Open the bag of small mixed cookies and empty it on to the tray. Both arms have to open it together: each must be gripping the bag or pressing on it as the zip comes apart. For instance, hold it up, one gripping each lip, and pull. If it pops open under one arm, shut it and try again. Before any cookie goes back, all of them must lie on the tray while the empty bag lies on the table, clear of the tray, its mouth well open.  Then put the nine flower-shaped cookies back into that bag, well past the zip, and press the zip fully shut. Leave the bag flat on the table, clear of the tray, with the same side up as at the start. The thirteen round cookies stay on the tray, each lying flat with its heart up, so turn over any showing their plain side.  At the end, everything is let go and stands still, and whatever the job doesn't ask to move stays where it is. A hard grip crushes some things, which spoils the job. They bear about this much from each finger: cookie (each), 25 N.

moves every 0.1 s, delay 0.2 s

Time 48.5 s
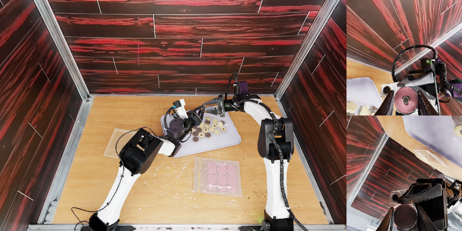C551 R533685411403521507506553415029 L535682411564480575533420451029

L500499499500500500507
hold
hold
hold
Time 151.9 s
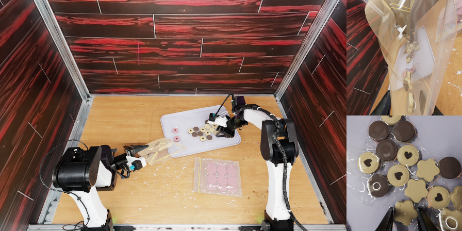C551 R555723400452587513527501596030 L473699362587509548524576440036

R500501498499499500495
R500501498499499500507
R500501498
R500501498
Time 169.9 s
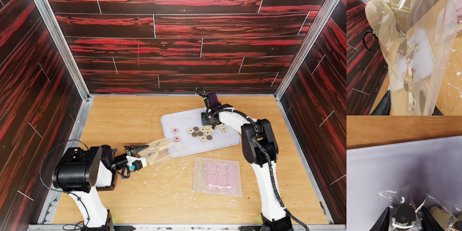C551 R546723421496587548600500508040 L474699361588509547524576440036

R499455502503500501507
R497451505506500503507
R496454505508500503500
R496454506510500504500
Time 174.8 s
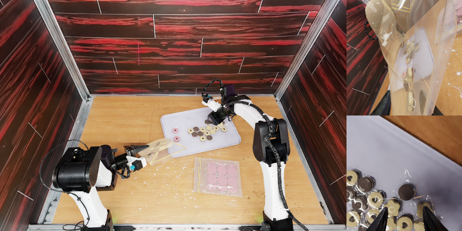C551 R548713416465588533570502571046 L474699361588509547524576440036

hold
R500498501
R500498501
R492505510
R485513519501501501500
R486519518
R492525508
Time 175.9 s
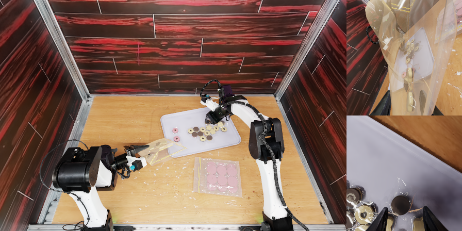C551 R547718421465587534571502570046 L474699361588509547524576440036

R495516500
R495512499
R495510499499501499495
R495510498499501499495
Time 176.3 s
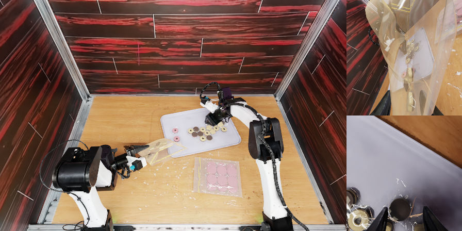C551 R547721421465587534571501570046 L474699361588509547524576440036

R495510498499501499494
R496510499499501499494
R497509498499501499494
R500508499499501499494
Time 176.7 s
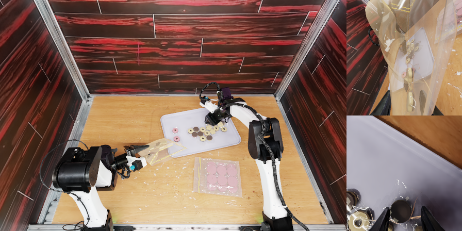C551 R546721421465587534571501570041 L474699361588509547524576440036

R502508498499501499494
R502508497498500499494
R503508497498500499494
R503508496498500498494
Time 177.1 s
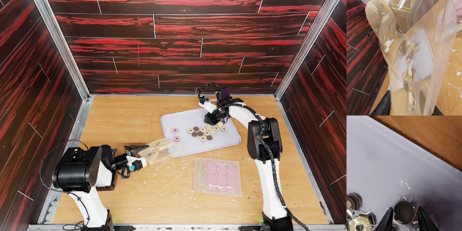C551 R544721421464586535571501570031 L474699361588509547524576440036

R504508497498500498495
R503507496
R504507496
R503508495497500499500
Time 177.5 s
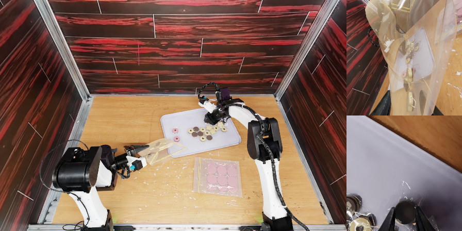C551 R544721422464586536571501570026 L474699361588509547524576440036

R503507495497500499500
R503507496
R503507496
R503507496
R502506497
R502506497
R502506497
R502506497
R501506497
R501506497
R502506497
R502506497
R502506497
R501506497
R501506497
R501506497498500499517
R502506497498500499517
R501506496498500499510
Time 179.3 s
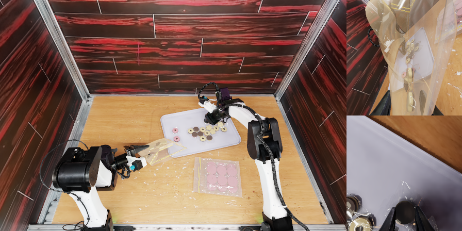C551 R544721422464586536571500570027 L474699361588509547524576440036

R499506493497499500500
R498506493497499500500
R498506493497499500500
R498496493497499500500
R498486493497499500500
R498476493497499500500
R498467493497499500500
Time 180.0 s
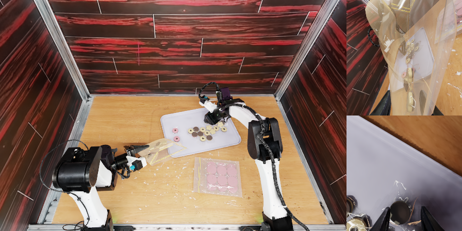C551 R545721423465586537572499569040 L474699361588509547524576440036

R499463496499499501506
R499458499502499502506
R498458504507498503500
R498456509510498504500
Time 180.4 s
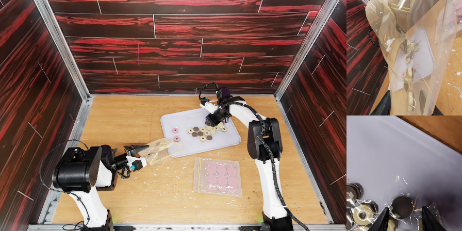C551 R547722417469591528573504569044 L474699361588509547524576440036

R495455513512498505500
R494453514512498505500
R492451516513498506500
R492451516513498506500
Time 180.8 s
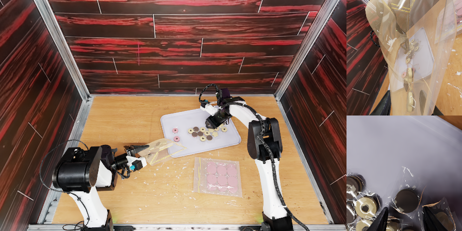C551 R548723414470592523572506569045 L474699361588509547524576440036

R493451516513499506500
R493451516513499506500
R493452515513499506500
R493455515512499505500
R494464512510499504500
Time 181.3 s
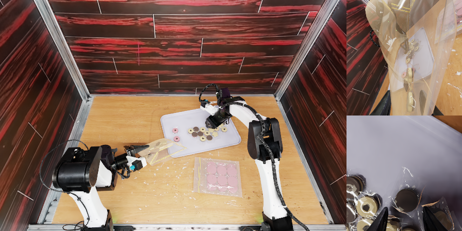C551 R548721415469592525572505569045 L474699361588509547524576440036

R496480508506499503500
R498494505
R500501502
R501502501
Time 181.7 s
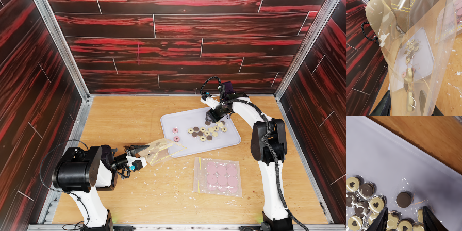C551 R546711418465588533571502570045 L474699361588509547524576440036

R501502501
R501503501
R501503501
R501504500
R501504499
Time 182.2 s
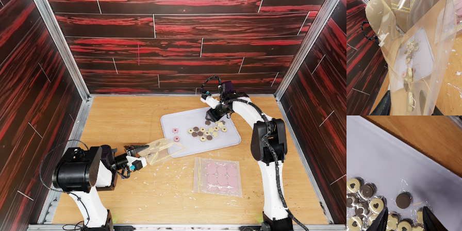C551 R546710418464587534571501571045 L474699361588509547524576440036

R500505499
R500505499
R500505499
R499510499496500497500
R498514499495500495500
R498517498493500494500
R499521493492500493500
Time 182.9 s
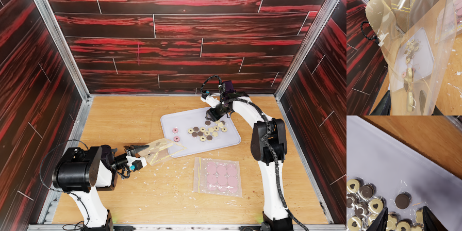C551 R546710419464587534571501570045 L474699361588509547524576440036

R500522491491500492500
R498521491491500492500
R496520492492500492500
R496519490492500493500
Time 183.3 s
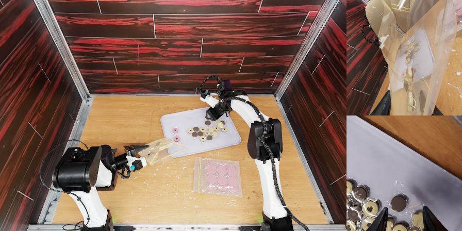C551 R547712421468589531572501570045 L474699361588509547524576440036

R497517489493500494500
R499514490494500496500
R499511491495500496500
R499510493496500497500
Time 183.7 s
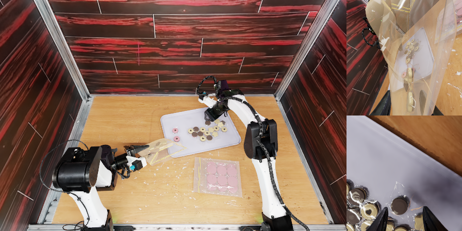C551 R546715421471592528571501570045 L474699361588509547524576440036

R499510493497500497500
R498511493497500497500
R498511493497500498500
R498510494496500498500
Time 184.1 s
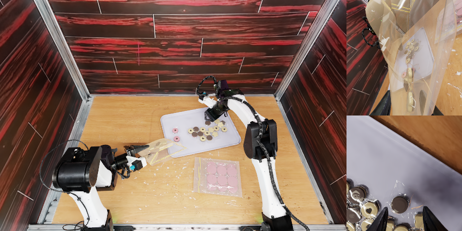C551 R546715420472592527572501570045 L474699361588509547524576440036

R500510494497500499500
R502506497
hold
R500495502
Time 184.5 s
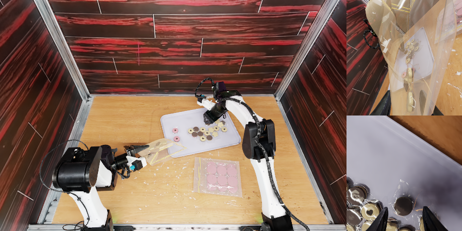C551 R545718418474594524571502570045 L474699361588509547524576440036

R500494503
R500495503
R500495503
R500495502
R500495502
R500495502
R500495501
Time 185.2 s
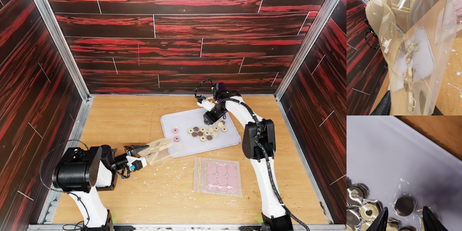C551 R545719418474594524571502570045 L474699361588509547524576440036

R500495501
R500500501
R500504501
R500510500
R500513500
